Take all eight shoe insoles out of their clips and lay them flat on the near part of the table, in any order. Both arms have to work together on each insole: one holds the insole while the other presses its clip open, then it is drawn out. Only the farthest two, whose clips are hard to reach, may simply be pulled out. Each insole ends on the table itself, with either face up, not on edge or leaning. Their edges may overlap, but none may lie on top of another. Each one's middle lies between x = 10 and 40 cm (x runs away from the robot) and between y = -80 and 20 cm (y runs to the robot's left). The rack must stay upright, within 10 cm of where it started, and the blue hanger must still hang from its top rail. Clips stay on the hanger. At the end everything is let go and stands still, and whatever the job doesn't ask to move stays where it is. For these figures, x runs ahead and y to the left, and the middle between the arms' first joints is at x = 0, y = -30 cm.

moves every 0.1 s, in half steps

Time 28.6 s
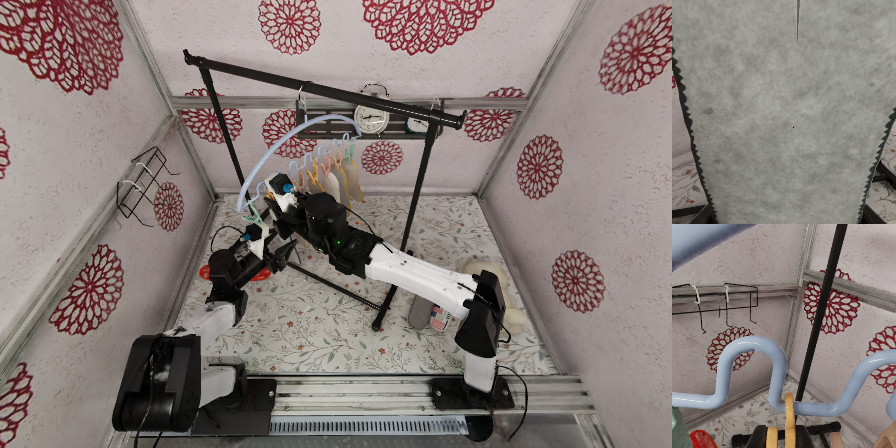C550 R467616367426503567567487573015 L472656369566496575575497434063

hold
hold
hold
hold
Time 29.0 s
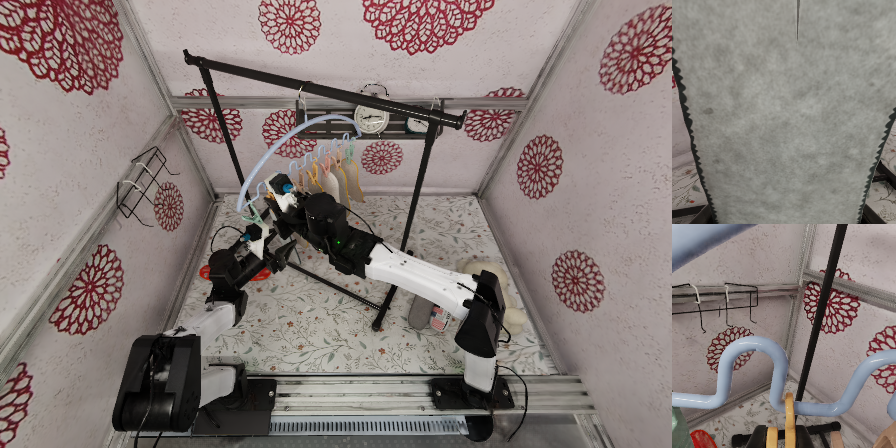C550 R467616367426503567567487573015 L472656369566496575575497434063

hold
L501508501
L501516501
L503536503
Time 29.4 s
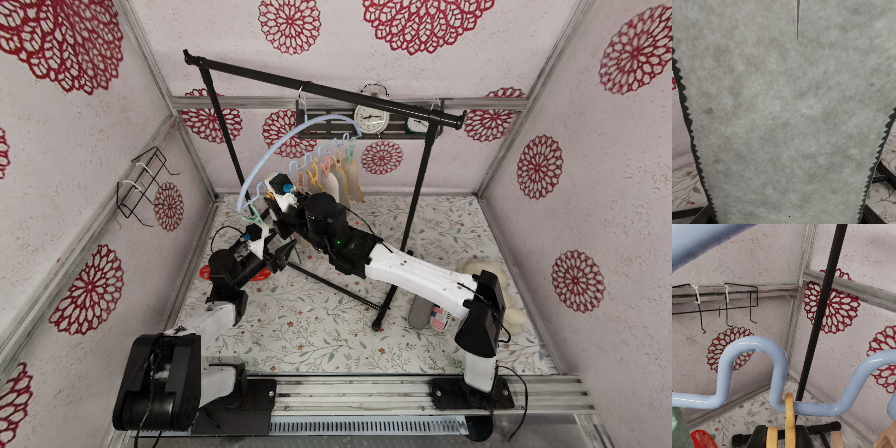C550 R467616367426503567567487573015 L472656369566496575575498434063

L503560503
L493566490492498506500
L483554477486494511500
R497500497 L477528469486492517500
